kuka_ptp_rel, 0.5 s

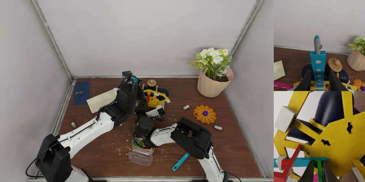R joints 57 124 64 72 69 59, 397 13 171, 99 -17 0, -5 -31 -95, 19. L joints -41 86 68 3 -27 -25, 409 57 303, 95 -22 -24, -15 -94 30, 33. Camera -126 46 885, 65 1 -76, 0 -100 -2

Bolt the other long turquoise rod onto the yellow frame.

R: PTP_REL {A1 5.25, A2 -2.72, A3 -5.48, A4 0.88, A5 3.80, A6 -3.11}
R: GRIP(39.4)
L: PTP_REL {A1 -1.22, A2 -3.28, A3 -2.40, A4 -2.12, A5 -2.08, A6 -0.64}
L: GRIP(32.6)
